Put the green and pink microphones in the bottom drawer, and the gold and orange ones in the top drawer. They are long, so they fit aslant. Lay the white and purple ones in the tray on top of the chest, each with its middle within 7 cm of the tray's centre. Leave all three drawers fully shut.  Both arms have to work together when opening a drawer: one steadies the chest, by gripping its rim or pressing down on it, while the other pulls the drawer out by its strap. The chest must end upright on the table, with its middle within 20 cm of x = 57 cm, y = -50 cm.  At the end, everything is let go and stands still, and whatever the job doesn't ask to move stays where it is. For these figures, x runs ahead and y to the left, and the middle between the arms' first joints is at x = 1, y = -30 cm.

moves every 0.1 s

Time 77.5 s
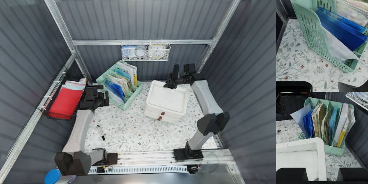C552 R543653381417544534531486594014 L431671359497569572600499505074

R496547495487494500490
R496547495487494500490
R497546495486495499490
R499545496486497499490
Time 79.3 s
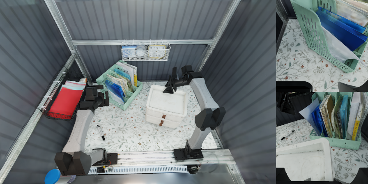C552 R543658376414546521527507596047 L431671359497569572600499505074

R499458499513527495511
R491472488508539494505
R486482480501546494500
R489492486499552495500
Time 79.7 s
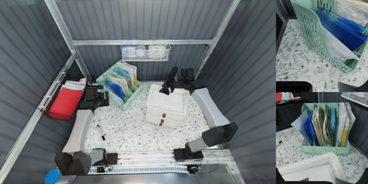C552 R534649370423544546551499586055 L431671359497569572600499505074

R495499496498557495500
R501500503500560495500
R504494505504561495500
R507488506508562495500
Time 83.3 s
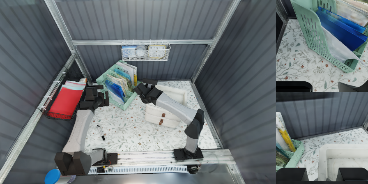C552 R520663376526545585596493474013 L431671359497569572600499505074

R502502497498499500487
R502502497498499499487
R502502497
R502502498
R502502498
R502502498
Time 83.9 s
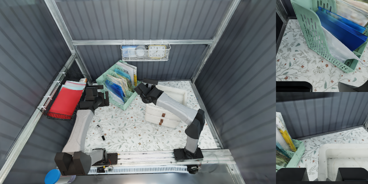C552 R520663376525546585597494475013 L431671359497569572600499505074

R502502498
R502502498
R501502499
R501501499
R500486499
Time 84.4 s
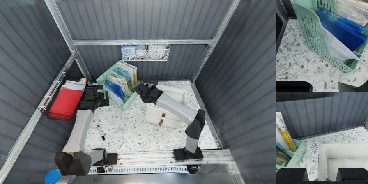C552 R520663376525547585597494475013 L431671359497569572600499505074

R500472499
R499472502
R496473511508503502490
R496473515511504503490
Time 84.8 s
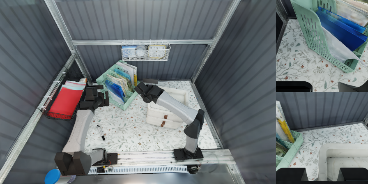C552 R521664372524554581597488479014 L431671359497569572600499505074

R497473515511504503490
R497473515511504503490
R497473515511504503490
R498474514511504503490
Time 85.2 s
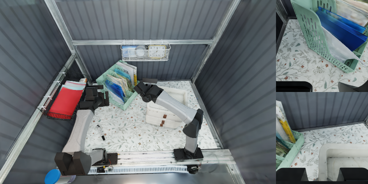C552 R519664373523554581597489480014 L431671359497569572600499505074

R501474511511504502490
R505475509510505502490
R507477507509505501490
R508481506508505500490
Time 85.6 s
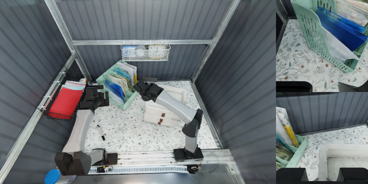C552 R518660375522551583598493479014 L431671359497569572600499505074

R509488504506504498490
R508492501504503498490
R507494500503502498490
R505496499
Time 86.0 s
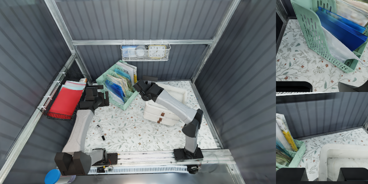C552 R519658376525548584597493476014 L431671359497569572600499504074

R504497499
R503498498
R501499501500496499490
R499500505500492500490
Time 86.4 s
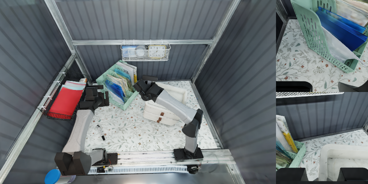C552 R518658377524546586597493477014 L431671359497569572600499504074

R499501510499486499490
R499502510497481498490
R501502516496475498490
R501503519495470497490
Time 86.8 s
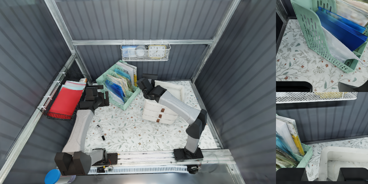C552 R517656383511542590599495490014 L431671359497569572600499504074

R499505520494464496490
R494510520493459496490
R490513516493457496490
R486514512493457498490
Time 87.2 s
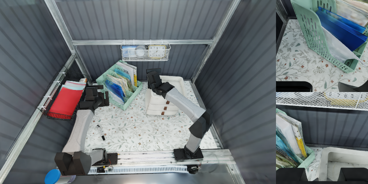C552 R522656394492544590599491513015 L431671359497569572600499504074

R485512511493456500490
R484510512494455502490
R479517505495462503490
R474524499496470505490
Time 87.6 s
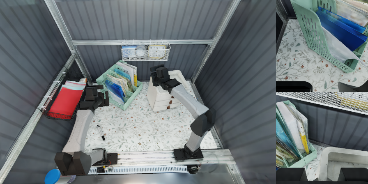C552 R526657399474547584593489535015 L431671359497569572600499504074

R470530494496477505490
R469536489494479505490
R473530487493482505490
R475525486492483506490
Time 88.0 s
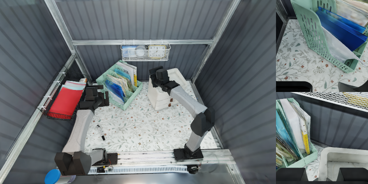C552 R525661401470545584591486540014 L431671359497569572600499504074

R475519487492484507490
R476519487492484507490
R476519487492485507490
R475519487492484507490
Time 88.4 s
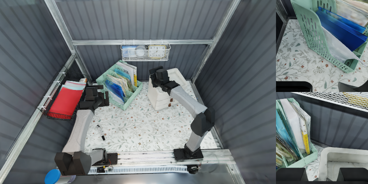C552 R525661401470545584591486540014 L431671359497569572600499504074

R475519486492484507490
R475519486492485506490
R475518487492485506490
R476518487492486505490
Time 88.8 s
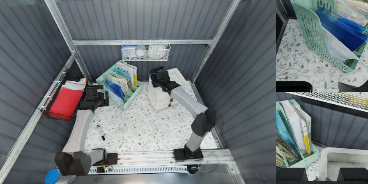C552 R525661401468544584590488541014 L431671359497569572600499504074

R477517487492486505490
R477517487492487504490
R477517487492487504490
R478516488493488504490
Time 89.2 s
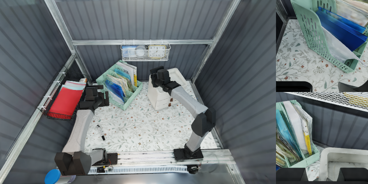C552 R525661401466544583590489542014 L431671359497569572600499504074

R478516488493488503490
R479516488493489503490
R479515488493489503490
R481515489494491502490
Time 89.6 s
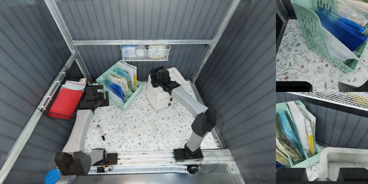C552 R523661400462544581588491546014 L431671359497569572600499504074

R484515491494493502490
R486515492494494501490
R488515493495495501490
R489515494495496501490
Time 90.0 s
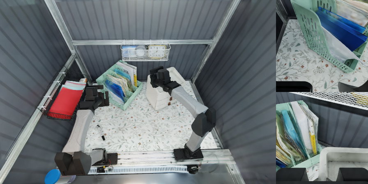C552 R522661399460544580587492548013 L431671359497569572600499504074

R489515494495496500490
R490513495496496500531 L516496501502504500460
R492510496497497500531 L533491502503508499460
R494508497497498500527 L552485503505513498460
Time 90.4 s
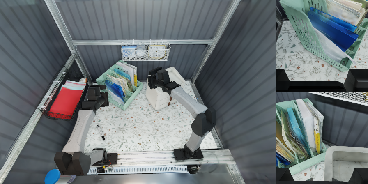C552 R519663397455546577584493553043 L438671360503569573600499497027

R503502503499503500505 L560479504507514498462
R509492504501505500500 L563474506509514497484
R510485501501506501500 L563473507509513497500
R516469493500506501500 L562476507507513497500
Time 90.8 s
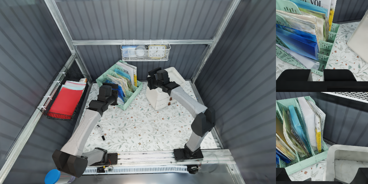C552 R519664396455548576584492554044 L461663361520561576597498476000

R521452487501506501500 L563481508506513497500
R538453480503507502500 L563484509505513498500
R554454477507508503500 L564485508505513498500
R568461474508508502500 L564483508506513498500
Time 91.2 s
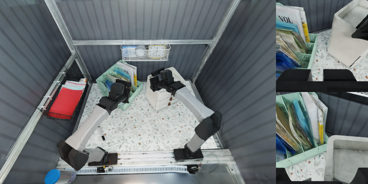C552 R526660387454552571582495557044 L484656363537555575591498458000

R577473474507510500500 L565483508506514498500
R579486477505510499500 L565483508506514498500
R577495476502510498500 L565484508506515499500
R570507479503509499500 L566486507506516499500
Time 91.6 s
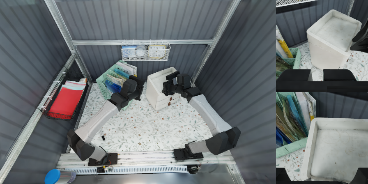C552 R547660376456553572584497554044 L506649365550548572582498443000

R563515482505509499500 L567486507506517500500
R552528487506509500500 L559496514505513500500
R546537492506509500500 L550506520503509500500
R543543494506509499500 L530512516501505502500
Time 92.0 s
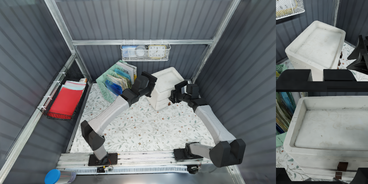C552 R560675370456551573585499552044 L524647370559543568575501434000

R543546495506509499500 L516511509499503502500
R532537509506509498500 L508505503
R520529522505509498500 L506499500
R515511523504509498500 L506502500
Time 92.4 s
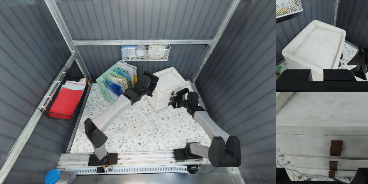C552 R565690371455548576586499551044 L526648371560543567575501433000

R517505514501509497500 L505503500
R517495510503509497500 L505505500
R517491511504510497500 L504506500
R518491511504510497500 L502506500
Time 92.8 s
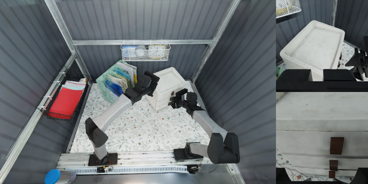C552 R565692372455548575585500552044 L527648372561544566574501432000

R518492510503510497500 L501503500
R517493509503510497500
R515493508503509497500
R512493507502507498500
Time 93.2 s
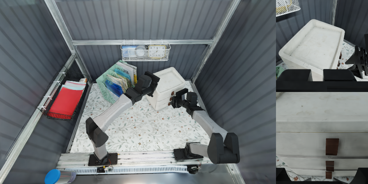C552 R567692373459548577588497548044 L527649372561544566573501432000

R509494504501505499500
R506494503502503499500
R502493503
R500493502
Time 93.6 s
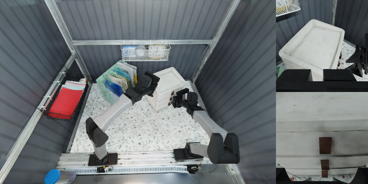C552 R569692374463549579589496545044 L527649372561544566573501432000

R499494502
R499495501
R499495502
R499496502
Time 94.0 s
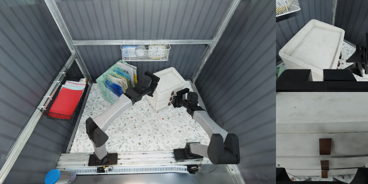C552 R569691374463548580589495545044 L527649372561544566573501432000

R499497501
hold
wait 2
R498504507 L512503510
R496508514 L523506519500501500500
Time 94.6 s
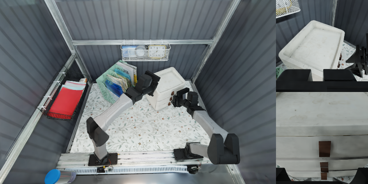C552 R569690376463546581589494544044 L529648373561543566573501432000

R495514520499499500500 L536512529
R495523520496499500500 L541520533
R493524516495499500500 L534528528
R491521513496499500500 L525532520500501501500
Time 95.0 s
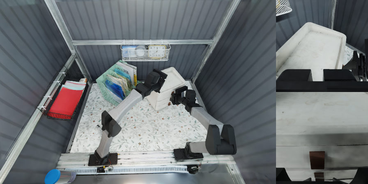C552 R568693382463546581589494545044 L541655383561545565572501431000

R492514508497499500500 L512528511
R494511504497500500500 L505522506
R496511501497500500500 L500524500
R496510501497500500500 L497528497498500502500
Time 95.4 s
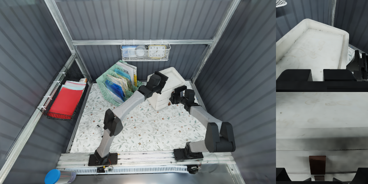C552 R567693383462546580589495545044 L544662386562543565572502431000

R496511501497499500500 L496520496
R496511501497499500500 L495519495
R497510499 L493529493498500502500
R498506499 L492539492497500503500
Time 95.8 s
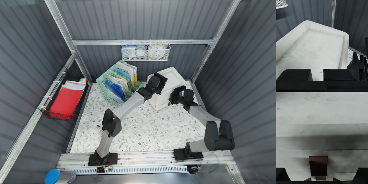C552 R566695384462547579589496546044 L545662387564537567572502431000

R499503499499500500460 L491539492495500505500
R499503499499500500460 L491539492493500506500
R500502499499500500471 L492540492492500507500
R502502500500501500483 L492540492492500507500
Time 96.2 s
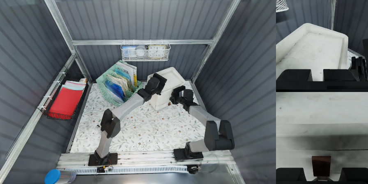C552 R566696383461547579588496547017 L545662387565535568572502431000

R502501500500501500483 L491540492492499507500
R502502500500501500483 L491540492492499507500
R502502500 L491540492491500508500
R502502500 L491540492491500508500
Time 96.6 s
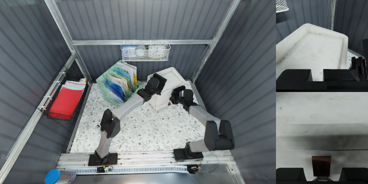C552 R566696383461547579588496547017 L545662387565534568572502430000

R502502500 L492539492491499508500
R502502500 L492538492492499507500
R502502500 L492538493492499507500
R502502500 L492539492491500508500
R502502500 L492540492491500508500
R502502500 L492539492492499507500
R506499490499501499490 L492538493492499507500
R510496481498501499490 L491540492491499508500
R517495467494501497490 L492540492491500508500
R520494458491500495490 L492539492491500508500
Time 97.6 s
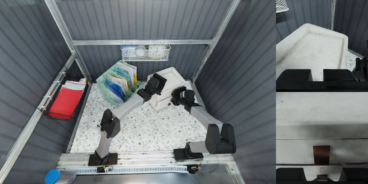C552 R569696377464554576589496546017 L545662387565534568572502430000

R522493453488500494490 L492538492492499507500
R522492453487499494490 L492538493492499507500
R521492454486499493490 L491540492491499508500
R521491454486498494490 L492540492491500508500
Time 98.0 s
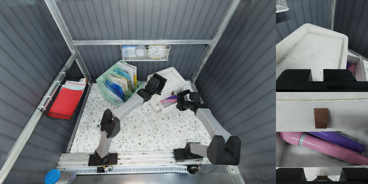C552 R577696361471572563589495546017 L545662387565534568572502430000

R519491458488499495490 L492539492491500508500
R517491461490499496490 L492539492492499507500
R513491469494499498490 L492538493492499507500
R511491474498499499490 L491540492491499508500
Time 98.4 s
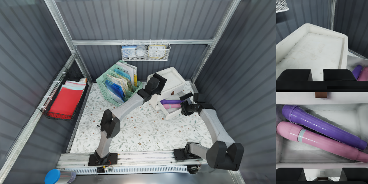C552 R584696348476582551588496548017 L545662386565534568572502430000

R505491485 L492539492491499508500
R501492492503499502490 L492540492491499508500
R499492497504500503490 L492538493492499507500
R499492497504500503490 L493538493492500507500
R499492497504500503490 L492539492491500507500
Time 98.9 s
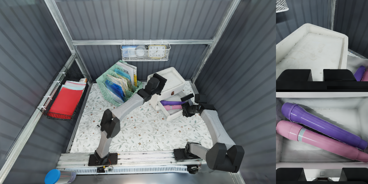C552 R585696345476583550588496548017 L545662386565534568572502430000

R499492497504500503490 L492540492491499508500
R498492498504500503490 L492540492491499508500
R498492499503500502490 L492539493492499507500
R498494500 L492539493492499507500
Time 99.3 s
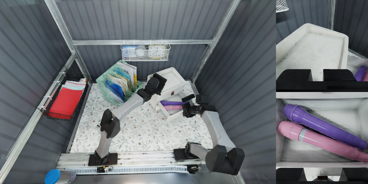C552 R585695344475582551588497548017 L545662386565534568572502430000

R499496502 L492540493491499507500
R499497502 L493541493491499507500
R499497502 L493540493491499507500
R498491504501500500527 L493540493491499507500
R497484505501500500527 L493540493491499507500
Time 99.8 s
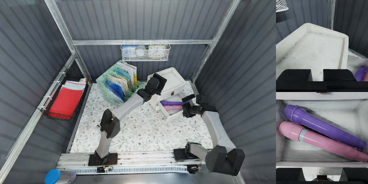C552 R584692345474581553588497548030 L545662386565535568572502430000

R496468507500504501524 L493540493492499507500
R497465505496509501500 L493538494492499507500
R495479507491521504500 L493539494492499507500
R492493511488532506500 L493538494492499507500
